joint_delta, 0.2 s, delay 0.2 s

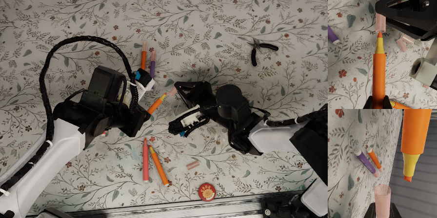R joints 36 106 33 53 -7 -92, 344 -20 85, 67 66 -34, 26 23 94, 14. L joints -29 85 53 -31 23 6, 266 82 112, 17 -55 -81, -68 -67 31, 14. Camera 50 46 849, 30 -2 -96, -9 -100 -1

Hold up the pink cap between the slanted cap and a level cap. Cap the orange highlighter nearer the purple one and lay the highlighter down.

R505496505541512497486 L500500500500503500486
